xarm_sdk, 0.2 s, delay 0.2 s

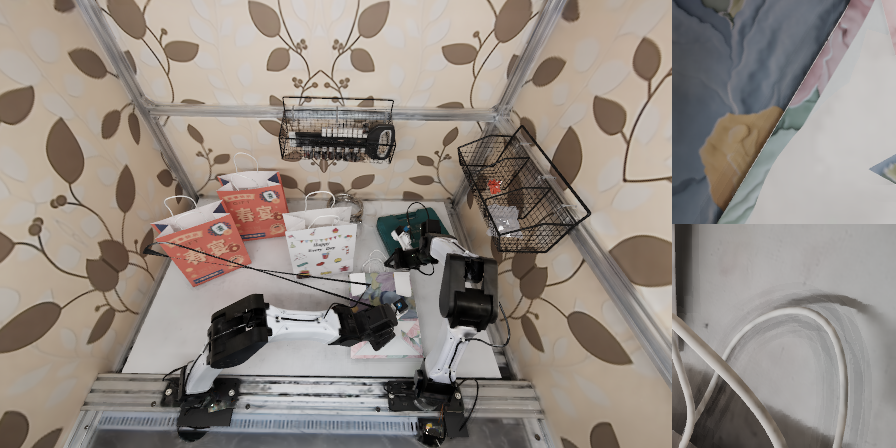R 386 -240 58, 23 62 -75, 27 -78 -56, 3. L 172 -209 47, 31 -52 -79, -85 -52 1, 0. Camera -118 -60 891, 63 0 -77, 1 -100 0
right.set_servo_cartesian([386.3, -240.1, 58.3, -143.1, -20.1, 4.5])
right.set_gripper_position(26)
left.set_servo_cartesian([172.1, -208.5, 47.1, 179.5, -37.7, -58.3])
left.set_gripper_position(0)

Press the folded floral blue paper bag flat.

right.set_servo_cartesian([386.0, -241.1, 53.4, -142.5, -21.9, 3.9])
right.set_gripper_position(0)
left.set_servo_cartesian([170.2, -202.2, 28.5, 180.2, -36.5, -58.8])
